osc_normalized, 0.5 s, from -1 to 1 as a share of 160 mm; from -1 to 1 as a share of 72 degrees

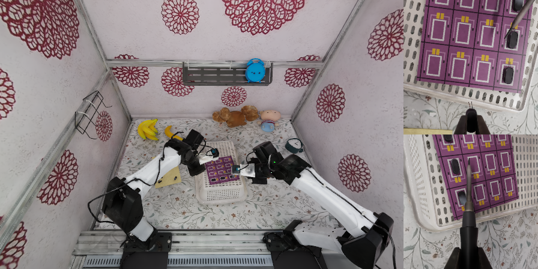R 235 -126 192, 36 32 -88, 93 -3 37, 15. L 270 75 160, 12 -39 -91, -95 -31 0, 9. Camera -126 81 886, 64 -1 -77, -1 -100 1

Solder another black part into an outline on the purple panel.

[0.004, 0.028, -0.024, 0.000, 0.000, 0.000, 1.00, 0.010, -0.186, -0.143, 0.004, 0.006, -0.036, 0.91]
